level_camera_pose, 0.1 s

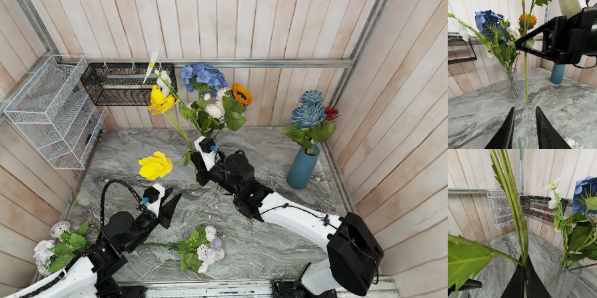R -97 574 444, -78 3 62, 62 0 78, 3. L -152 658 358, 57 6 82, 82 4 -57, 30. Camera 901, 0 77 63, 100 0 0
R476644361422503562562500578003 L462664339557506582582504443030

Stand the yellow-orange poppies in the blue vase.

R476643361422502562562500578000 L462670340559512580581502441030
